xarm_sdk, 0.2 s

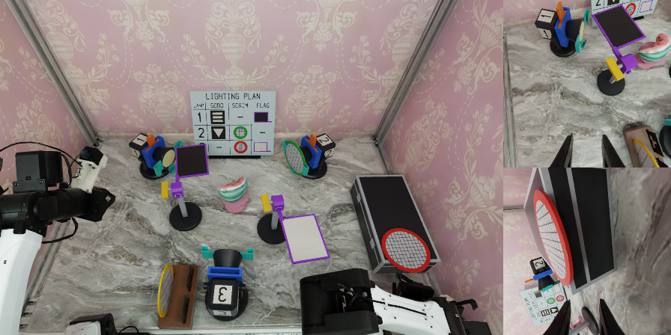R 130 -428 99, 82 -9 -56, -54 16 -82, 27. L 269 294 283, 63 -17 -76, -26 -96 0, 27. Camera -127 -39 879, 63 -1 -77, -1 -100 1
right.set_servo_cartesian([130.4, -428.4, 99.0, -124.3, 4.5, -99.4])
right.set_gripper_position(243)
left.set_servo_cartesian([269.0, 293.6, 282.9, 179.8, -40.4, -15.1])
left.set_gripper_position(241)

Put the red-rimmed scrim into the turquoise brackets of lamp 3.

right.set_servo_cartesian([133.2, -449.1, 109.9, -116.7, -0.7, -101.0])
right.set_gripper_position(233)
left.set_servo_cartesian([269.0, 293.6, 282.9, 179.9, -40.5, -15.2])
left.set_gripper_position(236)
